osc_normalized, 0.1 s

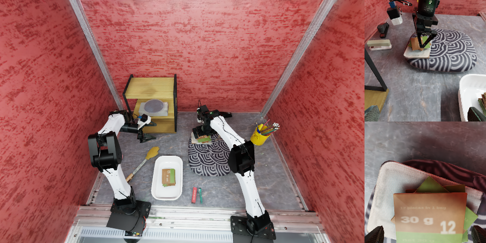R 448 -37 99, 20 10 -97, 41 -91 -1, 86. L 362 249 205, 22 -91 -36, -97 -23 -1, 87. Camera -118 13 883, 64 10 -76, 14 -99 -1

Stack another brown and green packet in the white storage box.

[0.002, 0.002, -0.016, 0.000, 0.000, 0.000, -1.00, 0.000, 0.000, 0.000, 0.000, 0.000, 0.000, -1.00]
